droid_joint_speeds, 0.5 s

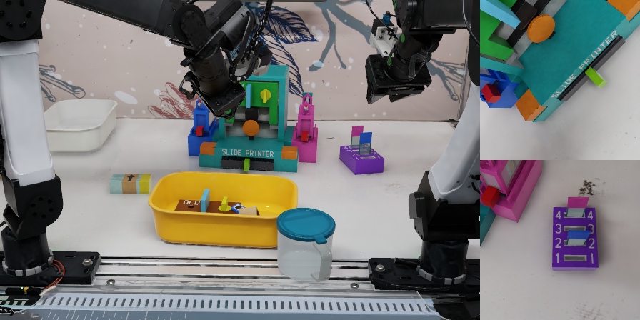R joints 5 62 54 -40 -5 -6, 305 -266 191, 66 14 -74, 21 -98 0, 43. L joints -54 90 69 -33 -27 14, 303 28 168, 68 -16 -72, -65 -58 -49, 33. Camera -704 -27 467, 93 2 -37, 3 -100 0

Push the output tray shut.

[0.00, 0.00, 0.00, 0.00, 0.00, 0.00, 0.55, -0.15, -0.66, -0.43, 0.27, -0.21, -0.83, 0.64]
